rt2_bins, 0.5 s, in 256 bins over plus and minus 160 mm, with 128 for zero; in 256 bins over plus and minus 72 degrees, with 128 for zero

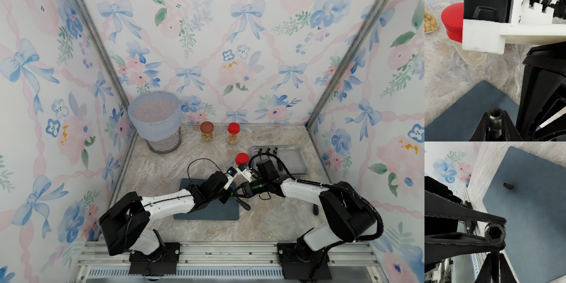R 218 -29 106, -10 88 -46, 44 -37 -82, 10. L 247 -7 118, 51 -56 -66, -73 -69 2, 15. Camera -117 74 901, 63 0 -78, 0 -100 1

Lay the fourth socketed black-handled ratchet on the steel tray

0 128 128 128 128 128 128 255 131 124 132 128 128 128 255
